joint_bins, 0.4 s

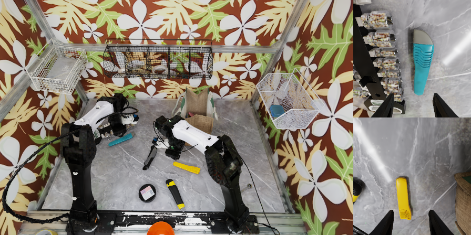R joints 41 117 96 -71 4 -29, 289 -57 84, 1 -9 -100, 94 -34 4, 45. L joints -9 124 105 -68 -7 52, 427 263 74, 5 12 -99, -87 -49 -10, 50. Camera -120 -56 886, 63 0 -78, 1 -100 0

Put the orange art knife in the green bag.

128 129 128 128 128 128 128 128 128 128 128 128 128 142
